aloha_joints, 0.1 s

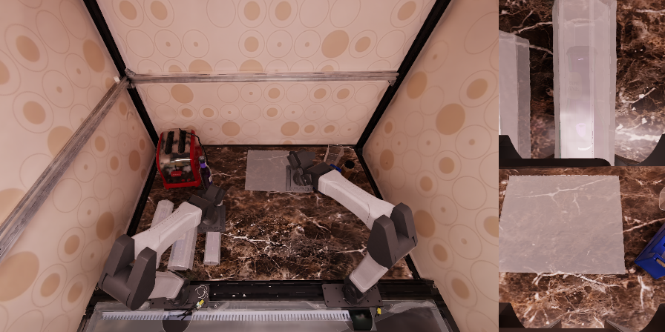R joints 29 98 81 -42 17 27, 364 -137 137, 58 -2 -81, -4 -100 -1, 50. L joints -26 79 49 -45 -7 -26, 213 201 58, 29 -1 -96, 2 -100 2, 52. Camera -125 62 876, 64 -1 -77, -1 -100 0
[-0.456, 1.377, 0.861, -0.792, -0.119, -0.462, 0.70, 0.509, 1.704, 1.420, -0.739, 0.299, 0.464, 0.67]

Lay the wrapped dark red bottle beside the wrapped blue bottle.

[-0.349, 1.355, 0.773, -0.764, -0.096, -0.334, 0.17, 0.572, 1.846, 1.480, -0.683, 0.363, 0.534, 0.68]
